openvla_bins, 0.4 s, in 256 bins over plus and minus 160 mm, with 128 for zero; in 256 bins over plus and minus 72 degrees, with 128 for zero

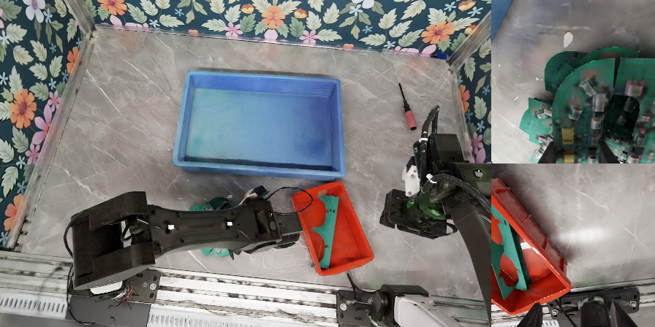R 313 122 681, -2 39 92, 96 25 -9, 49. L -61 141 780, -38 3 92, 65 72 24, 32. Camera 824, 2 -38 -92

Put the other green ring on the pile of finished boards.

128 128 128 128 128 128 134 128 124 117 128 128 128 59
